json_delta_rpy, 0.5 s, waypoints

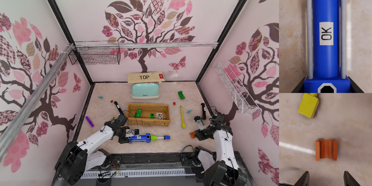R 145 -351 76, 25 6 -97, 28 -96 1, 51. L 144 148 45, 0 -42 -91, -100 0 0, 54. Camera -128 71 888, 64 -1 -77, -2 -100 -1

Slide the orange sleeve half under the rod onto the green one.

{"right": {"position": {"x": 4.1, "y": -0.6, "z": -30.3}, "rotation": {"roll": 0.1, "pitch": 0.2, "yaw": -1.0}, "grip": 0.78}, "left": {"grip": 0.47}}
